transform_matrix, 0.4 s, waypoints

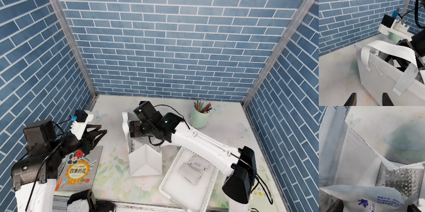R 299 124 242, 43 51 -75, 41 -85 -34, 73. L 219 250 333, 76 -54 -35, -58 -82 1, 33. Camera -82 6 816, 68 4 -73, 8 -100 1
right matrix: 0.801 0.414 0.431 0.299 0.164 -0.846 0.508 0.124 0.575 -0.337 -0.745 0.242; gripper: 0.073
left matrix: 0.290 -0.577 0.763 0.219 -0.194 -0.816 -0.544 0.250 0.937 0.009 -0.349 0.333; gripper: 0.033

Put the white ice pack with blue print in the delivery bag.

right matrix: 0.673 0.640 0.371 0.289 0.483 -0.760 0.434 0.128 0.560 -0.113 -0.821 0.167; gripper: 0.069
left matrix: 0.289 -0.577 0.764 0.219 -0.195 -0.816 -0.544 0.250 0.937 0.008 -0.348 0.333
